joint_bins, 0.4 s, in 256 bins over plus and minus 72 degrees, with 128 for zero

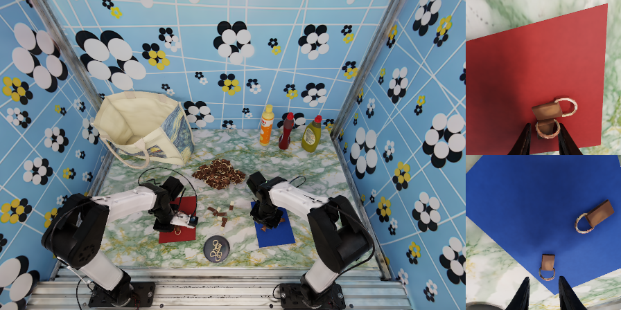R joints 30 94 56 -52 -1 59, 233 -168 47, -2 1 -100, -48 -88 0, 29. L joints -27 95 50 -44 0 71, 232 190 19, 0 0 -100, -99 12 0, 28. Camera -120 -60 886, 63 1 -77, 1 -100 -1

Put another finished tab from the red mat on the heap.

128 128 128 128 128 128 81 128 128 128 128 128 128 79
